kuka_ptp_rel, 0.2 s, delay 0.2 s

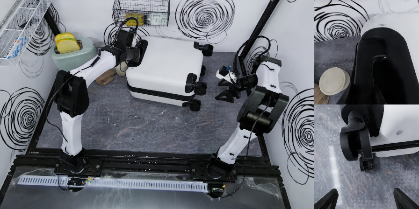R joints -24 107 92 -86 -43 -99, 330 -328 187, 15 68 -72, 95 -29 -8, 85. L joints -24 121 105 -25 -9 -7, 547 91 196, 74 -16 -65, -22 -98 0, 29. Camera -176 -43 894, 51 0 -86, 3 -100 2

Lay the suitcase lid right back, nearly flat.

R: PTP_REL {A1 0.26, A2 0.07, A3 -0.04, A4 -0.36, A5 0.18, A6 -0.56}
R: GRIP(85.9)
L: GRIP(25.2)
